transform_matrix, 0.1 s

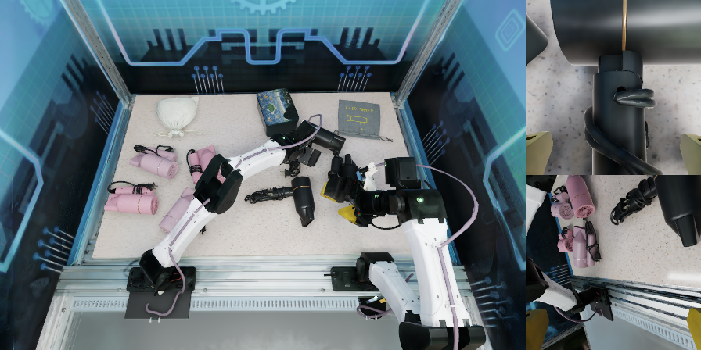R 149 -182 234, 29 71 -64, -21 -60 -77, 92. L 456 -142 28, 54 -29 -79, -51 -86 -3, 89. Camera -172 -1 943, 50 0 -87, 0 -100 0
right matrix: 0.935 -0.207 0.288 0.149 -0.354 -0.603 0.715 -0.182 0.026 -0.770 -0.637 0.234; gripper: 0.092
left matrix: 0.674 -0.508 0.537 0.456 -0.418 -0.861 -0.290 -0.142 0.610 -0.029 -0.792 0.028; gripper: 0.089

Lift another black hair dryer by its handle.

right matrix: 0.935 -0.207 0.288 0.149 -0.354 -0.603 0.715 -0.182 0.025 -0.770 -0.637 0.234; gripper: 0.093
left matrix: 0.668 -0.508 0.544 0.461 -0.408 -0.861 -0.302 -0.148 0.622 -0.020 -0.783 0.024; gripper: 0.090
